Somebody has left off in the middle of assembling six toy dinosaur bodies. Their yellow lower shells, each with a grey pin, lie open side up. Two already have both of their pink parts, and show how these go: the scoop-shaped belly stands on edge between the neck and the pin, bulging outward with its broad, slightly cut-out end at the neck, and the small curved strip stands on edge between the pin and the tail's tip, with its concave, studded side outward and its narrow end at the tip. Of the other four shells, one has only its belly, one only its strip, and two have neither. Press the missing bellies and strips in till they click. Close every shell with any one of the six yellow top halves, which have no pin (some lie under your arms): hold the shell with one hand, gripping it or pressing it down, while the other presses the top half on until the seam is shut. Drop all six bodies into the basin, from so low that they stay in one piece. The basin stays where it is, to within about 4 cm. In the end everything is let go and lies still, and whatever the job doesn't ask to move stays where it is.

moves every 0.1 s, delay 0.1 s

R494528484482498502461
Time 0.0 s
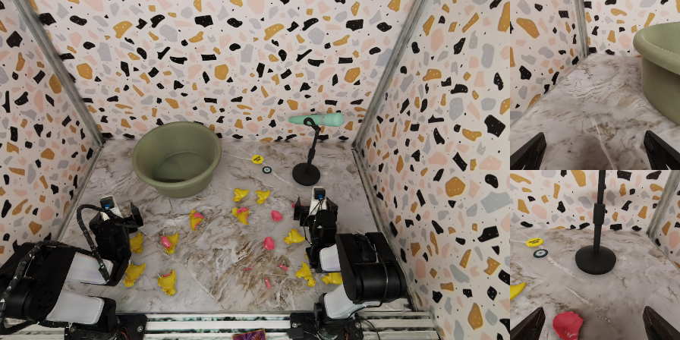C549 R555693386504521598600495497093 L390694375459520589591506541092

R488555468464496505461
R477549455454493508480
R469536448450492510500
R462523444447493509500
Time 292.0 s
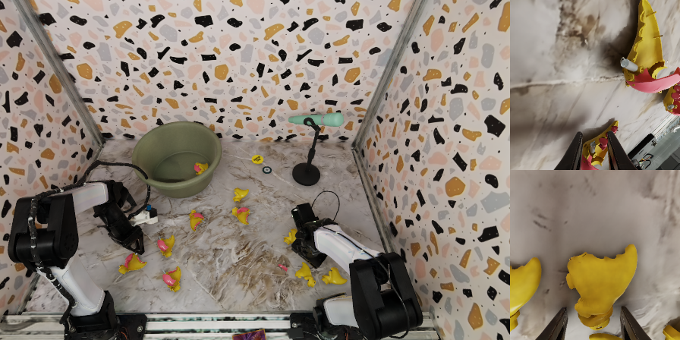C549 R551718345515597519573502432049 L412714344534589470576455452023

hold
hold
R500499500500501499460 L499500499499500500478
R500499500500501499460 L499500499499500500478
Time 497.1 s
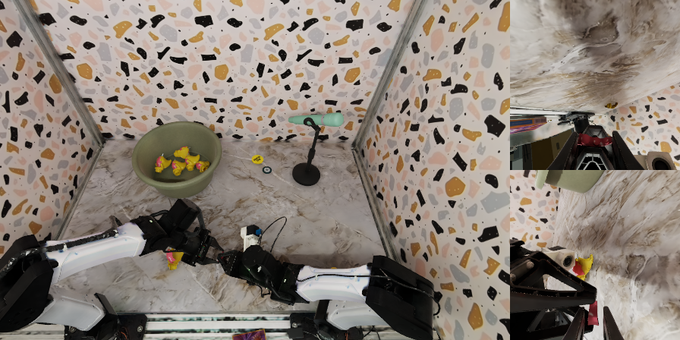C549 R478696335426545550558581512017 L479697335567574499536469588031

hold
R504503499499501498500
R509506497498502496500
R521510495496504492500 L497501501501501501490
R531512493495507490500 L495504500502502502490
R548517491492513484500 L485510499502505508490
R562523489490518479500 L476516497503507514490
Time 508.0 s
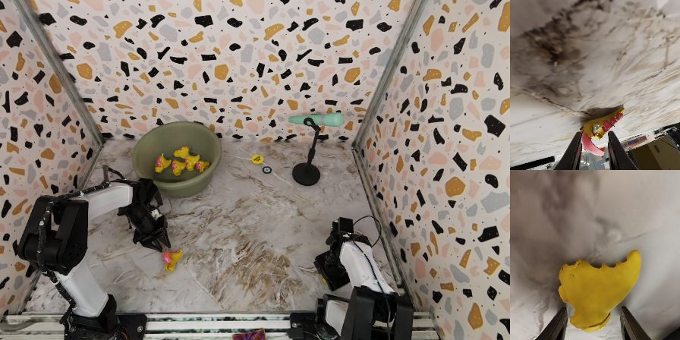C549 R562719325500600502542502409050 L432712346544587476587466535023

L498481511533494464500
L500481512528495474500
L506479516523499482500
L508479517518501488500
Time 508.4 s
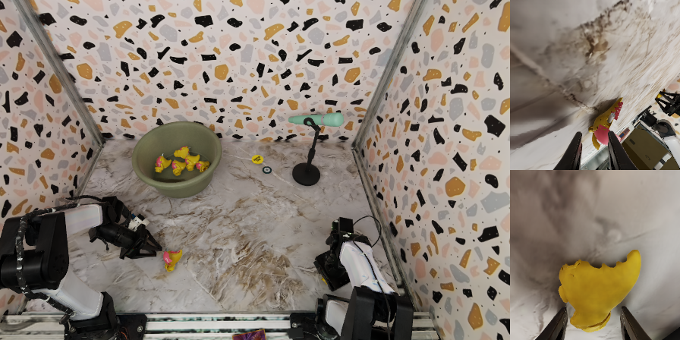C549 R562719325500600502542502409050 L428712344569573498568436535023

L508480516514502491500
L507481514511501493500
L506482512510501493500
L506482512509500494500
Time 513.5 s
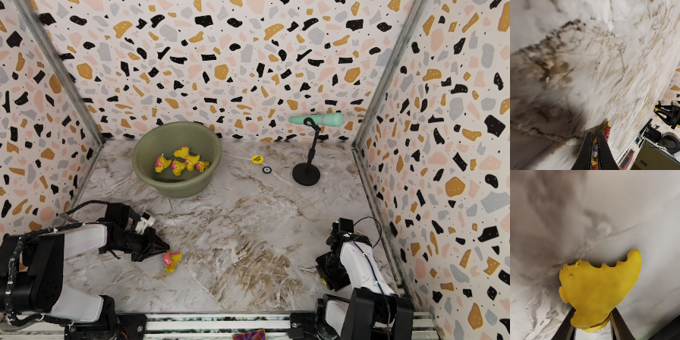C549 R562717323499600499542500409031 L434714348568571518566430525004

R470471526507480507490 L535463519504495504497
R449473534506466511490 L561468521503498503497
R436475538505457513490 L575474526503497502497
R427476539504452515490 L582484536503495500497
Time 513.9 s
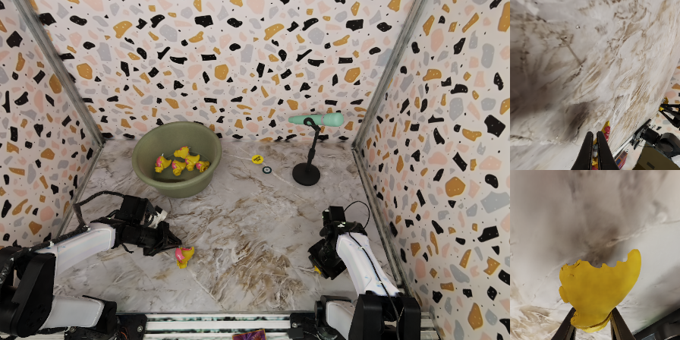C549 R555710330495600505557507418031 L445707349566573518570432521004

R425477538503450516490 L583491545503493498497
R424476541505451518490 L580496553503491496497
R423475543506450519490 L580496558505492494497
R427480545507456518490 L577496560506493492497
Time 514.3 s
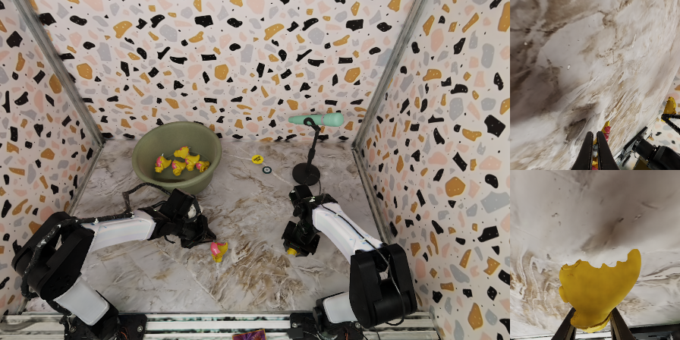C549 R531704344480598497590517461031 L476709356564576513573435521004

R430483544507460516490 L574497558507495491497
R446495532505472512490 L556501546506496493497
R458503521503480509490 L539505534505497494497
R474507508501488507490 L520504521504497496497
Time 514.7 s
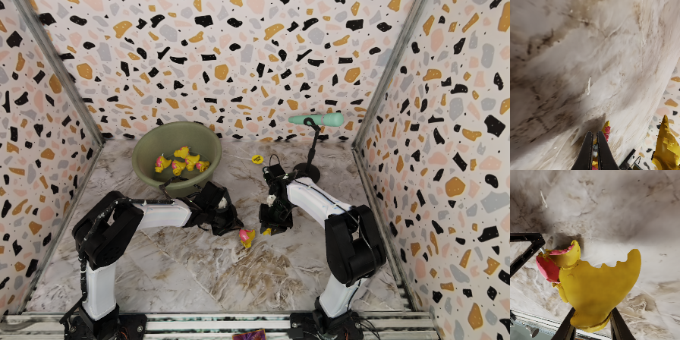C549 R512702357471595492596529495031 L496713369567573516570431521004

R481506504500492505490 L510503514503498497497
R485500504502495505490 L504502510502498499497
R487497503502496505490 L502501509
R488495503502497505490 L502501507
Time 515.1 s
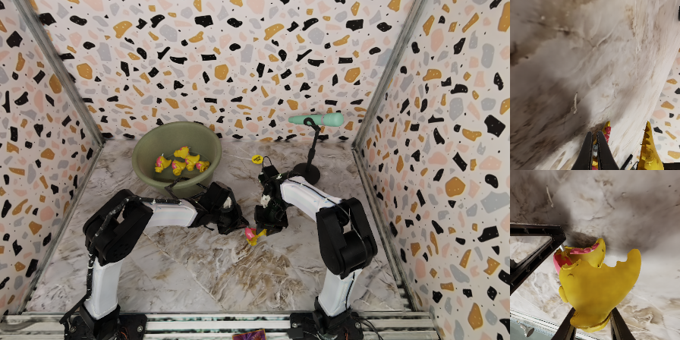C549 R510705358471595489596530500031 L500715372569570517567429520004

R488495502502497505490 L502501507
R489495502501497505490 L502501507
R489495501501497504490 L501501508
R490496501501497504490 L501501506
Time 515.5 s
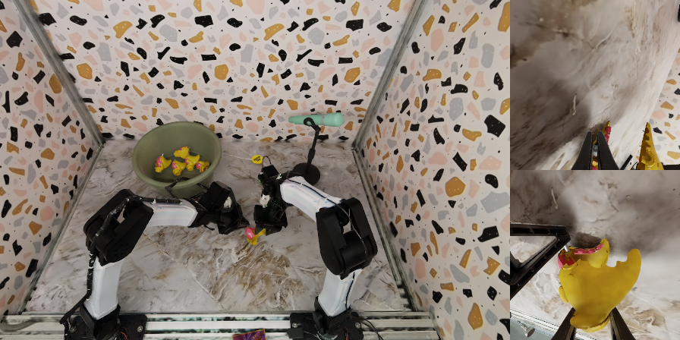C549 R509705358469595490595531501031 L500715372569570517567429521004

R492496502501498503490 L500501504
R496498502 L499501502
R499499502 L499501502
L499501502
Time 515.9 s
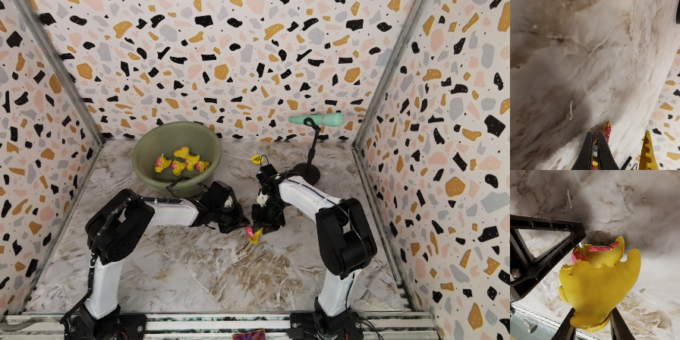C549 R507704358467594490594534503031 L501715373569570518567429520004

hold
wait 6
R499502501501501500490
R498505501501502501490
R498509499500502500490
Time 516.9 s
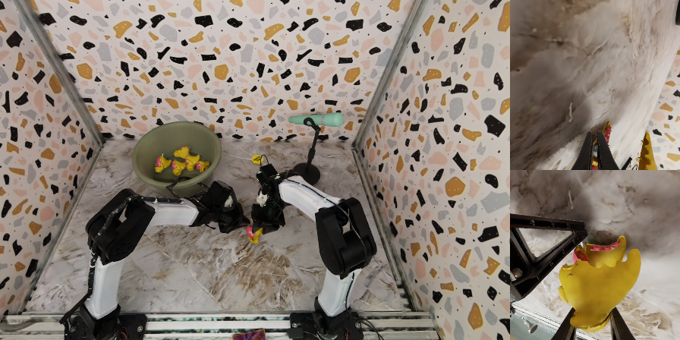C549 R506704359466594490594534503031 L501715373569570518567429520004

R500514495498502499490
R501515492496502499490
R501515491496501498490
R500510493496501499490
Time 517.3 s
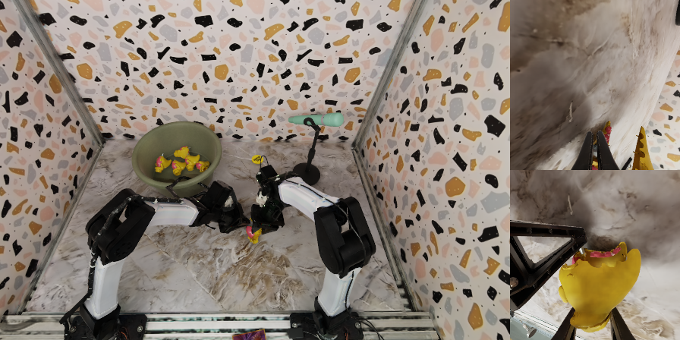C549 R506706359466594491594535503031 L501715373569570518567429520004

R500507493497501499490
R500506493497501499490
R500505494
R500505494
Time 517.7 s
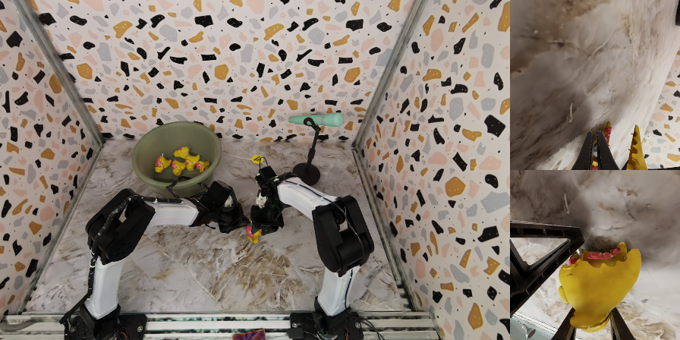C549 R506707359466594490594534503031 L501715373569570519567429521003

R501505494
R501504494
R501503495
R500501497
hold
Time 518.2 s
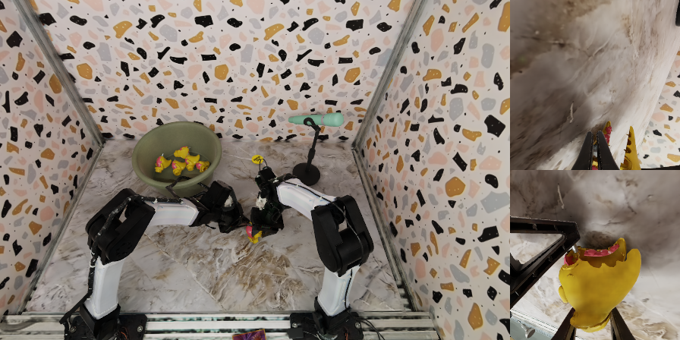C549 R506708358467594488594534502031 L501715373569570519567429521003

hold
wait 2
R499501500
R498502500
R496504500500499501490
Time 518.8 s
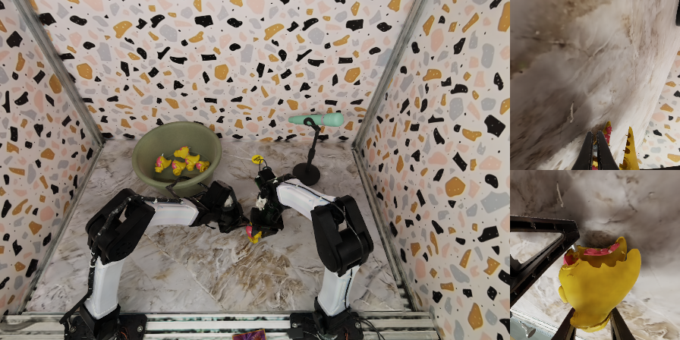C549 R506708358467594488594534502031 L501715373569570518567429520003

R495507500
R495510500498499501490
R495513500497499500490
R496514499497498499490
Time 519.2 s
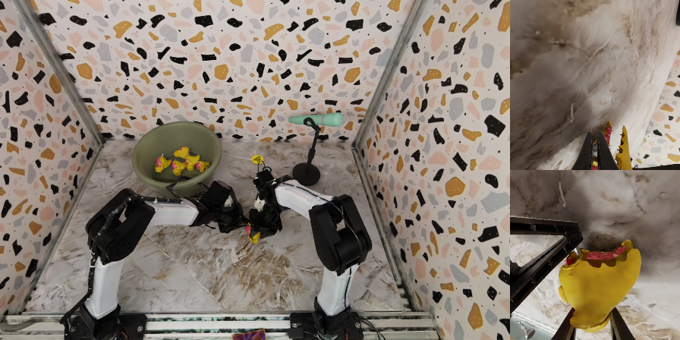C549 R504710357466593487594534502031 L501715373569570518567429520003

R497514498497498499490
R498513499497499499490
R499512499497499499490
R500511499497499498490
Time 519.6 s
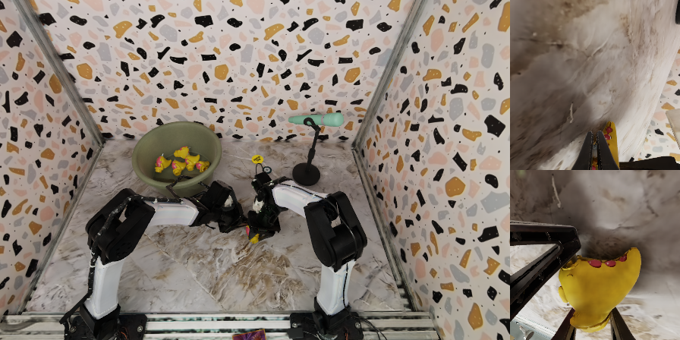C549 R504713357466593485594534502031 L501715373569570518568429518003

R500510499
R500510499
R500510500
R500510500
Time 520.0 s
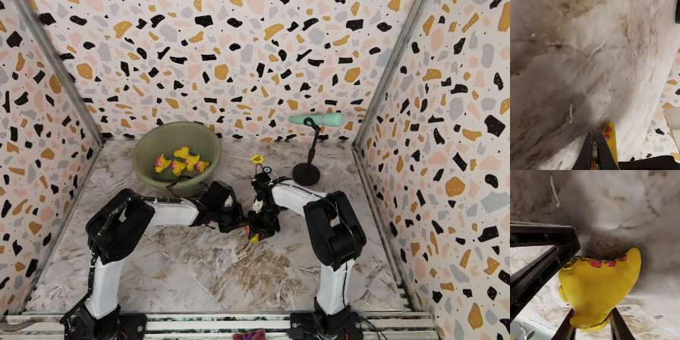C549 R503713357467593484594534502031 L501715374569570519568429518003

R500510500
R500510499
R500510500
R500510500
